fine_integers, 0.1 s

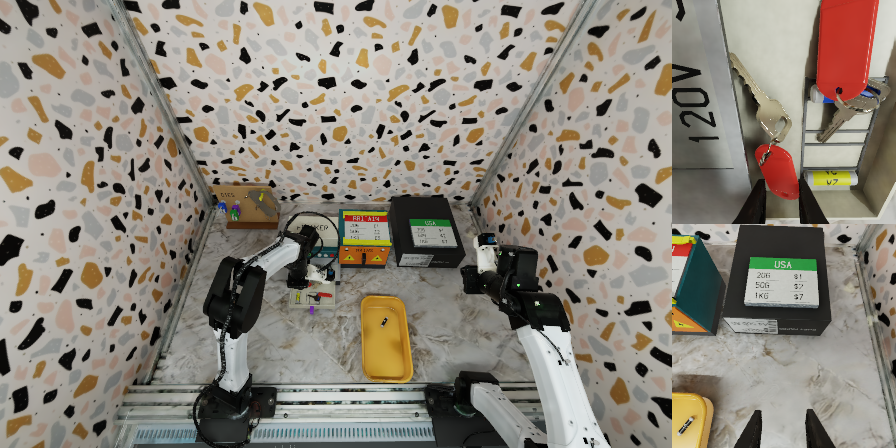R 269 -314 252, 71 0 -70, 0 -100 1, 30. L 338 160 37, 0 1 -100, -100 2 0, 23. Camera -100 59 905, 63 -2 -78, -1 -100 2
26881,-31418,25218,28934,43,12080,3017,33760,15989,3715,-21935,22419,111,2253

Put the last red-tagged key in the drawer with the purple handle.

26881,-31418,25218,28925,54,12089,3012,33813,15963,3725,-21931,22408,76,3610
